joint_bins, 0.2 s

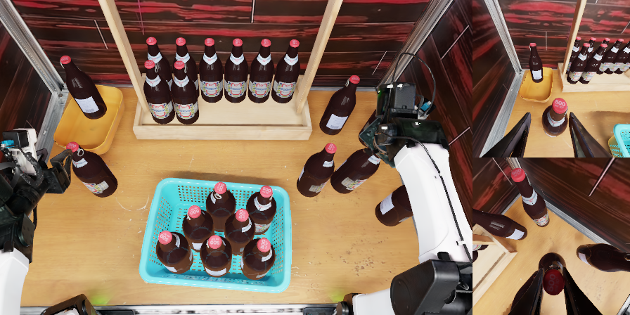R joints -5 90 86 -57 22 42, 374 -394 239, 41 -40 -82, -77 -63 -8, 28. L joints 23 57 40 -6 25 6, 336 365 250, 93 -7 -37, -5 -100 6, 56. Camera -7 -12 867, 48 -4 -88, -1 -100 3

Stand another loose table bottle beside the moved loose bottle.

128 128 128 129 128 128 0 138 137 132 127 150 137 152
